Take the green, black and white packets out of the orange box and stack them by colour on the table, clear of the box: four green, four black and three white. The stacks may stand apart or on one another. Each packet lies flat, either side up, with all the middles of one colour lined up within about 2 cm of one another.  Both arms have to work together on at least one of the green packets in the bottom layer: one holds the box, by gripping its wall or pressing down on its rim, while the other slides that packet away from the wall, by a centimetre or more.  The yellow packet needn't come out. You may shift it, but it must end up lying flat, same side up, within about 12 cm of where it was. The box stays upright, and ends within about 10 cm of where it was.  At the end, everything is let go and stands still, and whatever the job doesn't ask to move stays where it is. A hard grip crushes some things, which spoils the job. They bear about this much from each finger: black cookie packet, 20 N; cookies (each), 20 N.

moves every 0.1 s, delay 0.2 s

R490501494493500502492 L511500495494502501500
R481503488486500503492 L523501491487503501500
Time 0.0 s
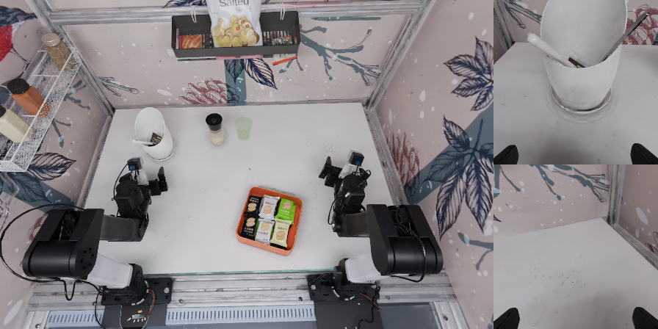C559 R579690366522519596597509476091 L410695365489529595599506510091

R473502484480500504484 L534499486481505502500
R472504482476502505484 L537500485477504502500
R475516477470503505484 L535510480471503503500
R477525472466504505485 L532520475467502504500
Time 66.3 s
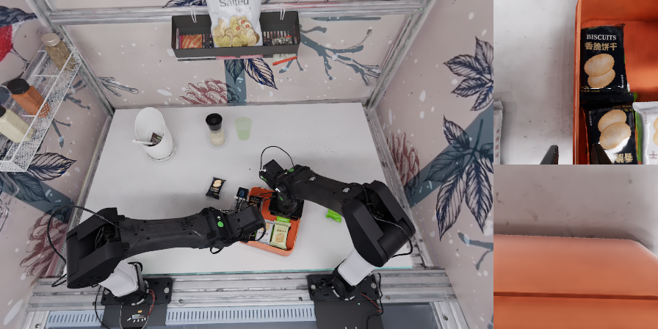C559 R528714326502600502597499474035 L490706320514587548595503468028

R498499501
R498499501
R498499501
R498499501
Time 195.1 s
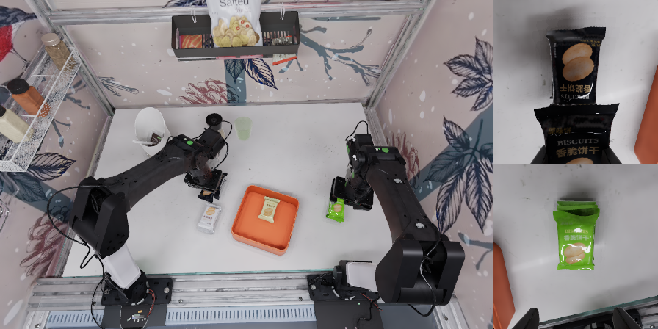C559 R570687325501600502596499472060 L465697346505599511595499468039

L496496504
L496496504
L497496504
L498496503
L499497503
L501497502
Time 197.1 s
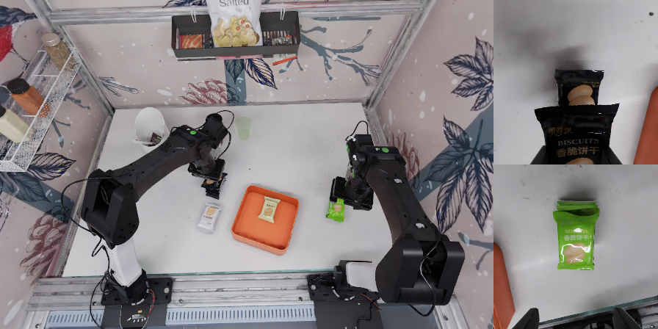C559 R570687325501600502596499472060 L467698356504599514595501468039

L500521498497501501500
L498521495495500502521
L498520494495500502521
L498519494495500502512
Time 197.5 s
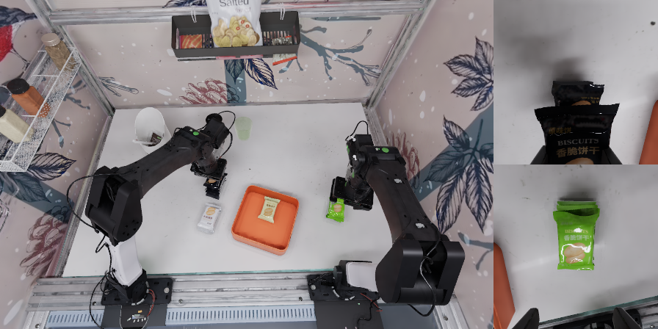C559 R570687325501600502596499472060 L468699358505598517595500468048

L498519494495500502500
L498519494495500502500
L498519495495500502500
L498507495496500502500
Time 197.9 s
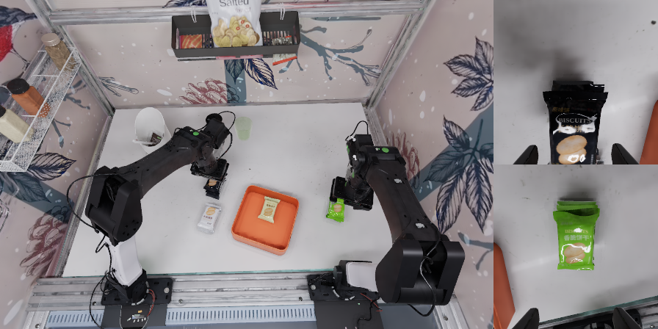C559 R570687325501600502596499472060 L468699358505599516595500468060

L499491497497500501500
L497471491
L496457485
L495461482
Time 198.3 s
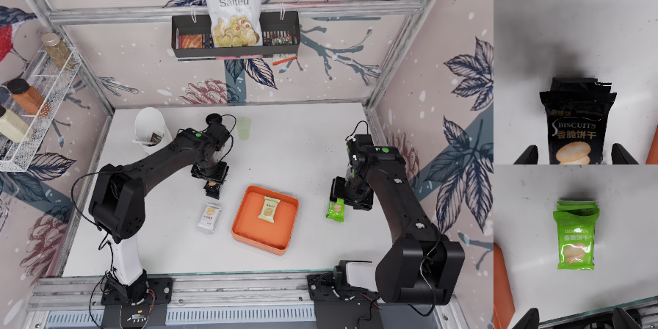C559 R570687325501600502596499472060 L467700356503599512595501468060

L495465482
L497472486
L498480488
L498484487
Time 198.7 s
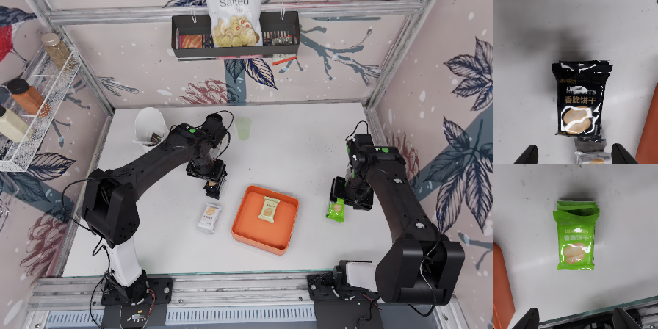C559 R570687325501600502596499472060 L465693353503599512595501468060

L498486486
L498486487
L500487489
L502488492
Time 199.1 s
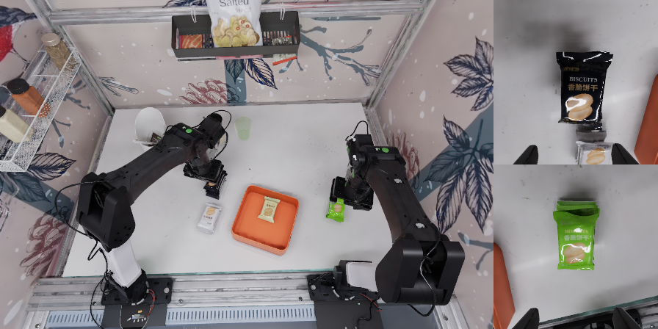C559 R570687325501600502596499472060 L464692351502599512595501469060

L502489493
L502490493
L502490493
L502491494
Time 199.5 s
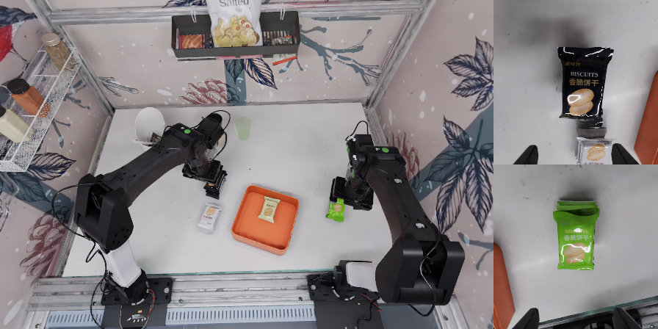C559 R570687325501600502596499472060 L463691350503599512595501469060

L501494496
L501498498
hold
hold
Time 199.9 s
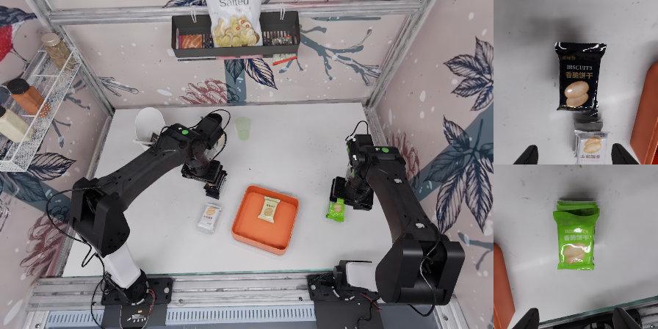C559 R570687325501600502596499472060 L464688349504599514595501469060

hold
hold
hold
hold
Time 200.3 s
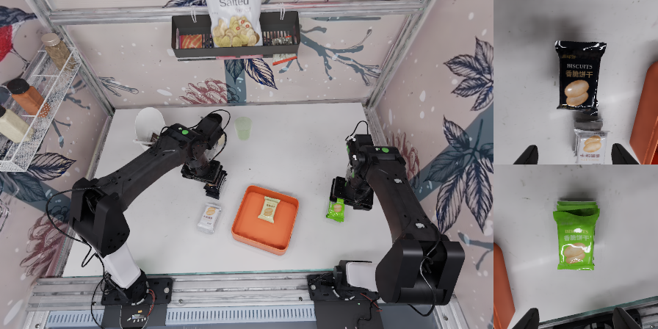C559 R570687325501600502596499472060 L464688349504599513595501469060

hold
hold
hold
hold
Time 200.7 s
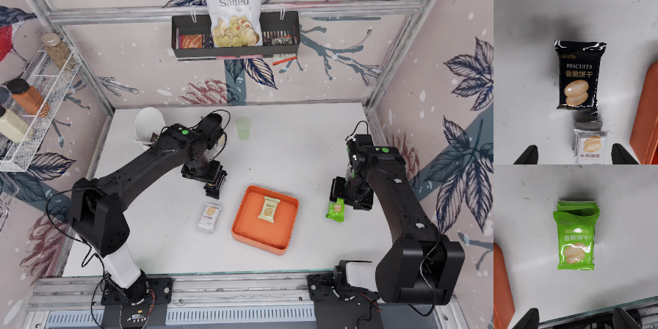C559 R571687325501600502596499472060 L464688349504599513595501469060

hold
hold
hold
hold
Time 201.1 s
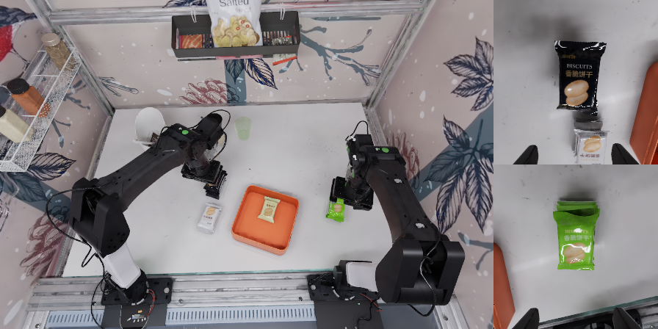C559 R571687325501600502596499472060 L464688349504599513595501469060

done
